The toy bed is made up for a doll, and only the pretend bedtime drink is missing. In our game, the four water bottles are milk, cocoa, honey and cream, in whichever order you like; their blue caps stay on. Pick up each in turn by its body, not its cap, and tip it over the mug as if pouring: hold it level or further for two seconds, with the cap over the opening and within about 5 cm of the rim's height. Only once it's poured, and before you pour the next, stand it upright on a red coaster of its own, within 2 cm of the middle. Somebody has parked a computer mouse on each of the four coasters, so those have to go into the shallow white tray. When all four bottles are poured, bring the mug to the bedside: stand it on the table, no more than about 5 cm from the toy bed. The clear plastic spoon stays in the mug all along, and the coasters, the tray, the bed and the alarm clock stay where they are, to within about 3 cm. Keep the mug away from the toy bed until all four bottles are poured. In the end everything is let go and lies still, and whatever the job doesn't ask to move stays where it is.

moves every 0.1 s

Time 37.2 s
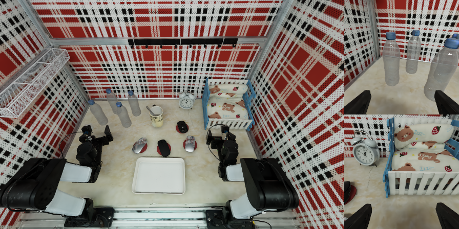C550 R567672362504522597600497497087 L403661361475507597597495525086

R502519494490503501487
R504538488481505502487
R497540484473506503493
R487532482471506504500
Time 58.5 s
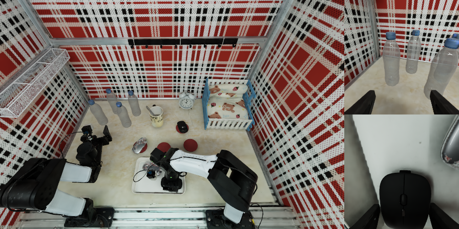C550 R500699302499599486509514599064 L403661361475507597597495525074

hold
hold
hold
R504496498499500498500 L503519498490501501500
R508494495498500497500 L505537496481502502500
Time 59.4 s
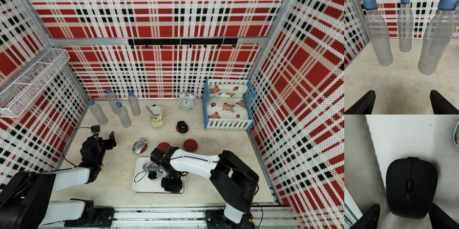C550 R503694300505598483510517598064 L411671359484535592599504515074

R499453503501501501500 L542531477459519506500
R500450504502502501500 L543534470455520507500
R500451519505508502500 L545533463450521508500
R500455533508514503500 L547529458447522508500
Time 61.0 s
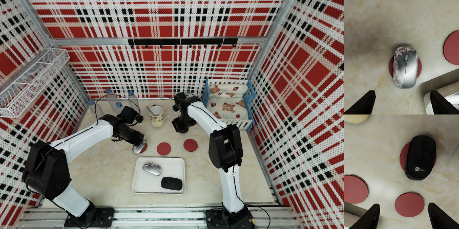C550 R518679373491599514590502543064 L451678350508597523590503457074

R511498549509516504500 L501501495497502501500
R507496538508511503500 L501501497
R504496524506506502500 L501501498
R502495517505504501500
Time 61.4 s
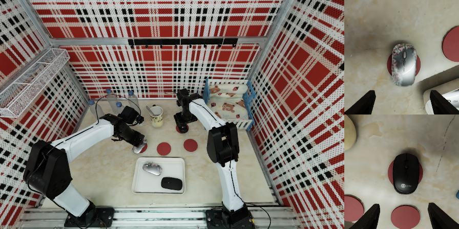C550 R519680380491598519594503533064 L451678349508598521590502456074

R502495514505503501500
R502495513505502501500
R502496513505502501500
R502496513505502500500
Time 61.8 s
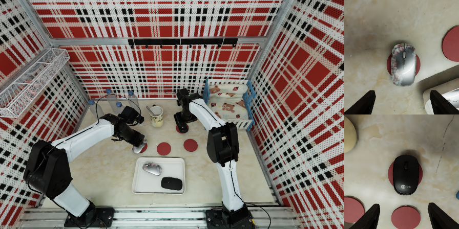C550 R519679381490598519595503532064 L452678349508598521590502456074

R502496512504501500500
R502497509503501500500
R501499506
hold
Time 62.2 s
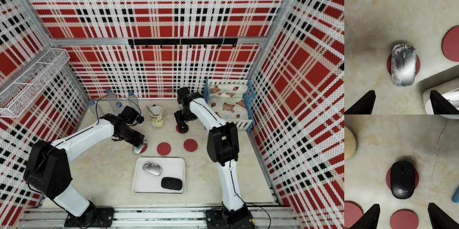C550 R520678384491597523595502531064 L452678349508598521590502456074

hold
hold
hold
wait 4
L502500506503500498500
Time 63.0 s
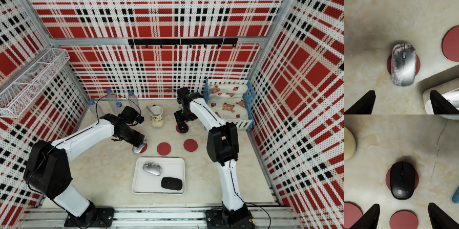C550 R520678384491597523595502531064 L452678349508598521590502456074

L505501511505500497500
L508512515506501497500
L509525517506501497500
L505542508501501499500
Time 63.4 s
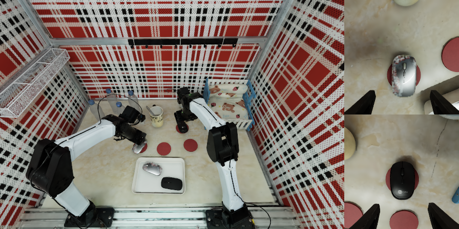C550 R520678384491597523595502531064 L454681354510596526590503456074

L501552500497501501500
L499544497497501501500
L499533497498501501500
L500519498
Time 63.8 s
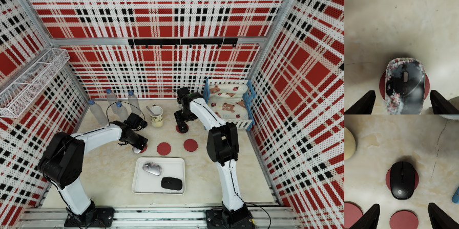C550 R520678384491597523595502531064 L454694353508597522589503455074

L500514497499501500500
L499511496
L498510494
L497508494
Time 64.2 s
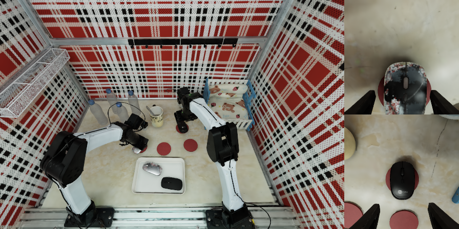C550 R520678384491597523595502531064 L454696354509597523589503455074

L497506494
L497506493
L497506493
L498505494
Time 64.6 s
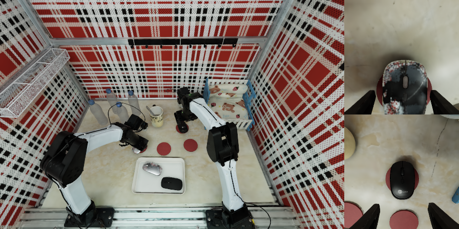C550 R520678384491597523595502531064 L454697352508597522589502454074

L499503497
hold
hold
hold
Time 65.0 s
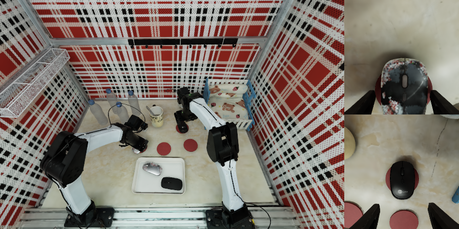C550 R520678384491597523595502531064 L454698352509597521589502454074

L499500500500500500460
L499500500500500500460
L499500500500500500460
L499500500500499501460
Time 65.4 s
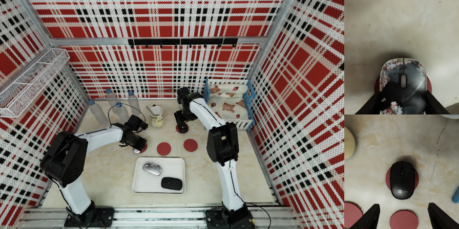C550 R520678384491597523595502531064 L454698352509597521589502454053

L499500500500499501460
L499499500500499501460
L495498493497499502490
L492497486494499504490
L493481482493507504490
L494464478492514504490
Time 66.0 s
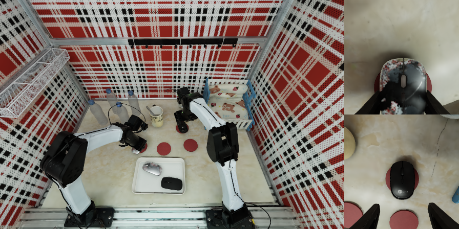C550 R520678384491597523595502531064 L453697350507598517588502452053

L498446471494524502490
L505431470499531497490
L516432460503536494490
L525441449505540493490
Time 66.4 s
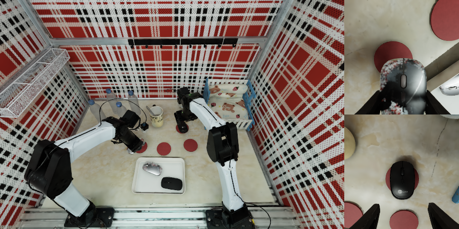C550 R520678384491597523595502531064 L454681341512598514571502430053

L533462432503543494490
L534480421501544495490
L536497420502543495490
L539503426504543493490
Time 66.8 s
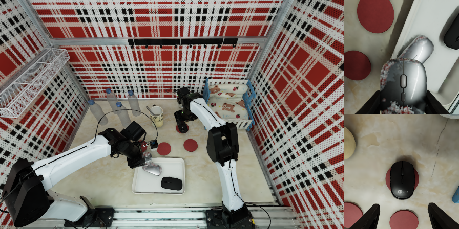C550 R520678384491597523595502531064 L464676317520598509533502406053

L542509442506537491490
L544511456507532489490
L534517475506521489490
L524522486504512491490
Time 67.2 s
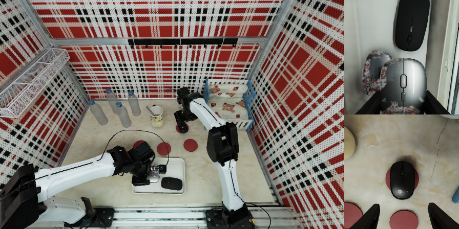C550 R520678384491597523595502531064 L473684301526597504501504400053

L514523496502506493490
L511522500501503495490
L509518500500502496490
L509514500500502496490
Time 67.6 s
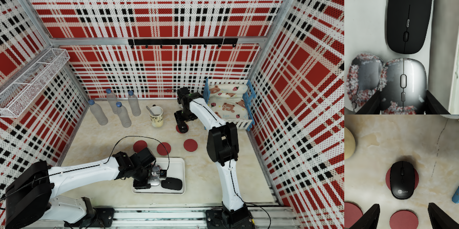C550 R520678384491597523595502531064 L473693301526597504499504400053

L508510499500501496490
L507507499500501496490
L504506498499501498490
L502506498499500499490
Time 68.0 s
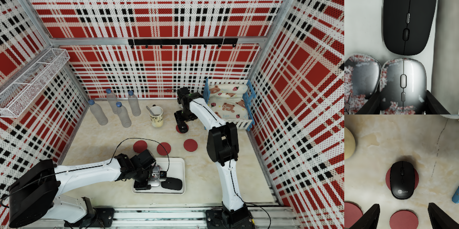C550 R520678384491597523595502531064 L473696300526596504499504400053

L497507496498499502490
L492507495498499504490
L494504496498499503490
L496502497
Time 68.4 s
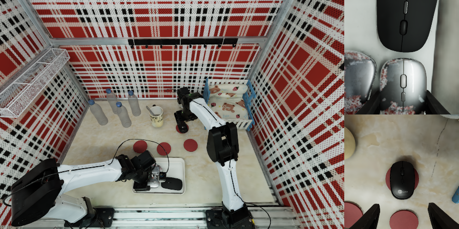C550 R520678384491597523595502531064 L472698300524597503499503400053

L498501498
L498501498
L498501497
L498501498
L498501498
L498501498
L498501498
L499501498
L499501498
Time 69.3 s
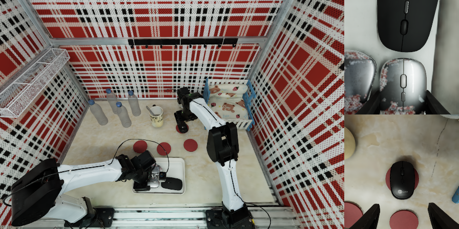C550 R520678384491597523595502531064 L472698300524597503500503400053

hold
hold
L499500499500500501514
L499500499500500501512
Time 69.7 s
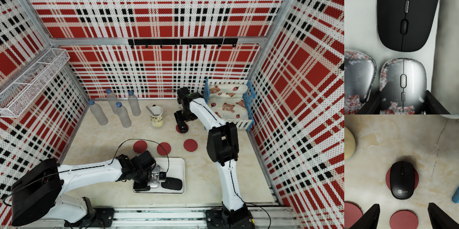C550 R520678384491597523595502531064 L471698299523597502500502400059

L499500499500500501511
L502498502
L504496504502500497500
L504497504502500497500
L500495501501500499500
L497493499499500501500
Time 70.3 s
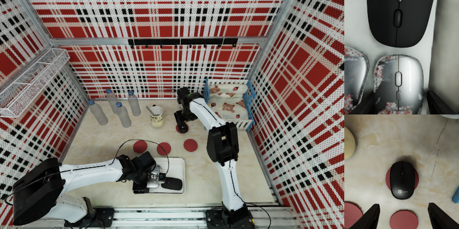C550 R520678384491597523595502531064 L470699298521598500500500400065

L495486498
L496479498499500501500
L496470498499500501500
L496465498
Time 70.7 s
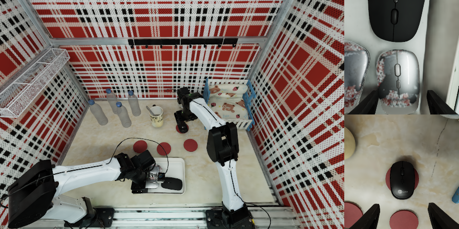C550 R520678384491597523595502531064 L469695297519598499500499400065

L500457501501500499500
L504451504502500496500
L509447522507496487500
L511447536512493479500
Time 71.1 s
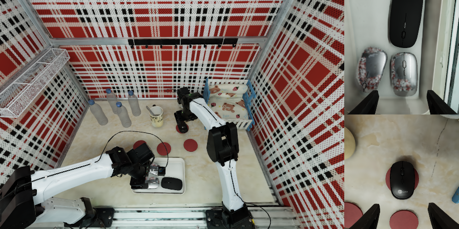C550 R520678384491597523595502531064 L472680301526597505503504400065

L497454557517485470500
L489457573522480463500
L475464583526475460500
L469466586530474460500
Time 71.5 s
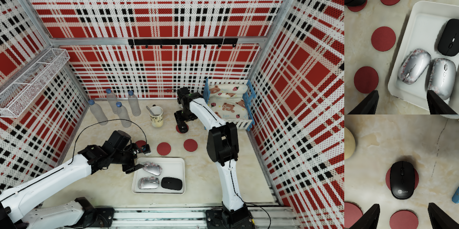C550 R520678384491597523595502531064 L462672323547582533535517408065

L466468582531474462500
L464466579531475465500
L465460573532477466500
L465453571533479467500
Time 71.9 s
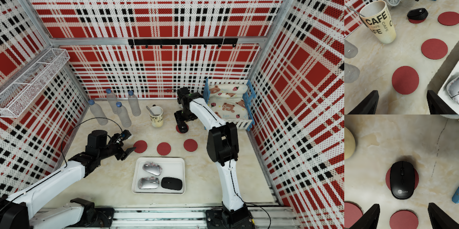C550 R520678384491597523595502531064 L447671345550557565568520430065

L464455564532481469500
L461455560531481471500
L459457554530481472500
L457459550529481473500
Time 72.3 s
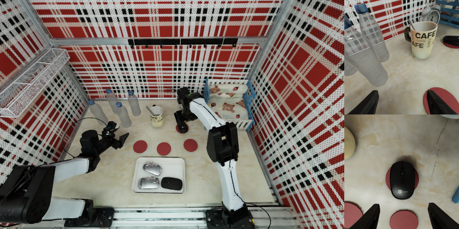C550 R520678384491597523595502531064 L435670361543535583586513450065

L460471543524483477500
L463482538519485481500
L472483530516489487500
L479482525514492492500
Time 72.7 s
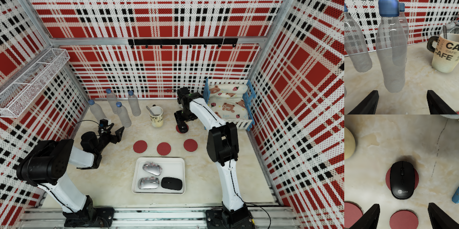C550 R520679384491597523595502531064 L424674373533519592594497467065

L487477515513495496500
L491478509511496498500
L493481505509497499500
L494484505507498500500
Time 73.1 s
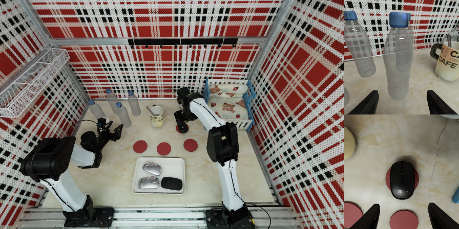C550 R520679384491597523595502531064 L422671375531514594595496469065

L494487504506498500500
L495488504506498501500
L495489503506498501500
L496492503504499501500
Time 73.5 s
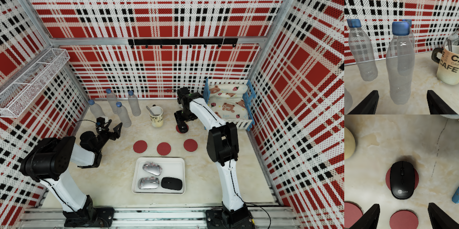C550 R520679384491597523595502531064 L422668376530510595595498470065

L498497502
L499500501
L501502500
L501502499
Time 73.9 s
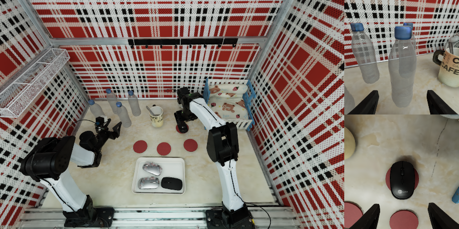C550 R520679384491597523595502531064 L421668377530509595596499470065

L501502499
L501502499
L501502499
L501502499
L501502499
L501502499
hold
hold
L500502499
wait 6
R498500505502500501511
R496500510505499502511
R495512515506499502506
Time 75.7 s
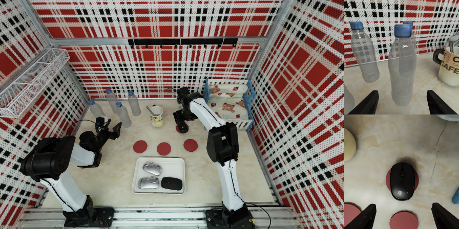C550 R519678385490596525595502531075 L421668377530509595596499470065

R495525517506499502500
R498542510501499500500
R500553504497499499500
R501548501497499499500
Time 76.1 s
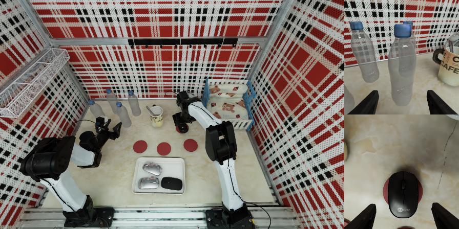C550 R519689387490596525595502531075 L421668377530509595595499470065

R502538500497499499500
R501524501
R501515502
R501511500
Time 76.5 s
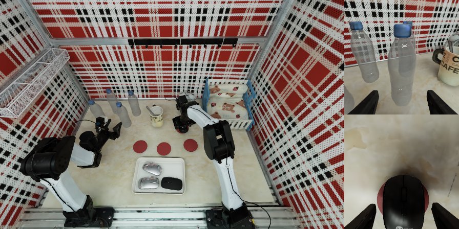C550 R519696387490597524595502532075 L421668376530509595595499470065

R502510499
R502507499
R502507499
R502507498
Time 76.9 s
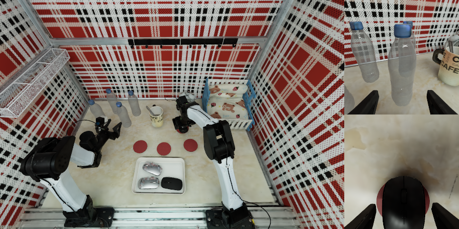C550 R519696388490596525595502532075 L421668376530509595595499470065

R502507498
R502506498
R501504499
R500503499
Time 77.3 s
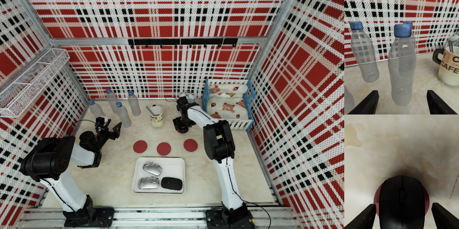C550 R519697387490597524595502532075 L421668376530509595595499470065

R500502499
R500502499
hold
hold
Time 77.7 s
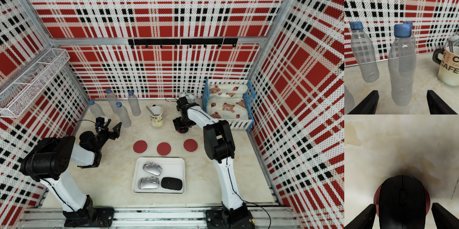C550 R519698387490597524595502532075 L421668376530509595595499470065

hold
R500500500499500500460
R500500500499500500460
R500500500499500499460
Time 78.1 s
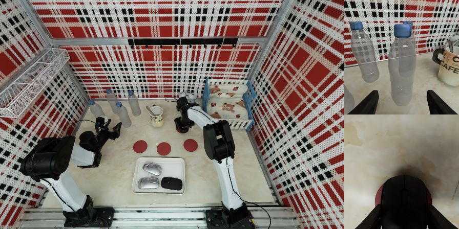C550 R519698387490597523595502532054 L421668376530509595595499470065

R500500500500500499460
R501500500500500499460
R500500500500500499460
R502499494497500498490
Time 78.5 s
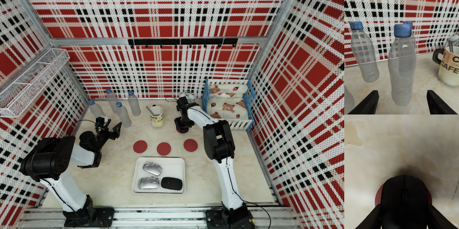C550 R519698387490597523595502532054 L421668376530509595595499470065

R505498487494500497490
R502482489496498498490
R499467492498497499490
R491459482500492500490
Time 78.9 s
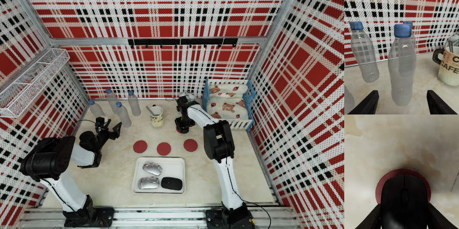C550 R520696385491598518594502534054 L421668376530509595595499470065

R484454473503487502490
R480452449503482502490
R473445431503478503490
R470442424504476505490
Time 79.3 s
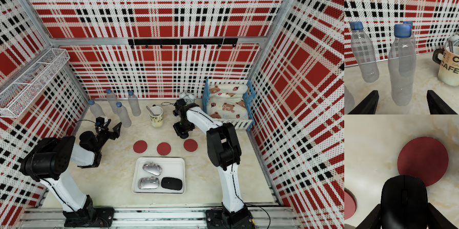C550 R516688368491599513588502548054 L421668376530509595595499470065

R469446423505475506490
R469455428508476507490
R467462434510476509490
R464475437512477510490
